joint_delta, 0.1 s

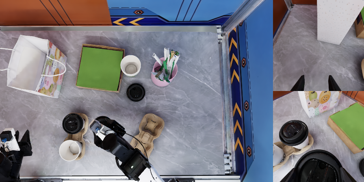R joints 48 80 58 -19 -1 -1, 273 1 183, 50 58 -65, 76 -65 1, 68. L joints 10 34 27 -28 6 4, 248 336 152, 81 5 -58, 7 -100 0, 38. Camera 288 -137 1152, 14 0 -99, -1 -100 0

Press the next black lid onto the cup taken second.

R605519514494501505496 L500500500500500500501
